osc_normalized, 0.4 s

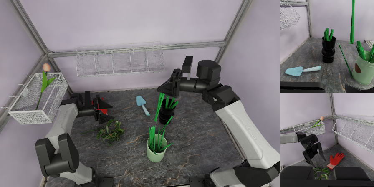R 304 -34 419, 36 92 -18, 91 -39 -17, 5. L 317 217 221, 26 -95 -18, -96 -27 2, 74. Camera -96 43 858, 66 1 -75, 0 -100 -2

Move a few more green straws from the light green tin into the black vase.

[0.088, 0.032, 0.012, -0.059, -0.061, -0.059, 0.90, 0.000, 0.000, 0.000, 0.000, 0.000, 0.000, -0.99]
